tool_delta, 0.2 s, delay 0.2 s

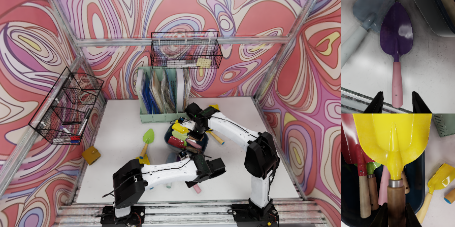R 129 759 465, -3 97 23, 53 -18 83, 21. L 89 780 247, -3 97 26, 88 -10 47, 38. Camera 872, -1 78 63, 100 2 0

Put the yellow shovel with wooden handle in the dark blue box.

R500497506504501501484 L498501507500500500501
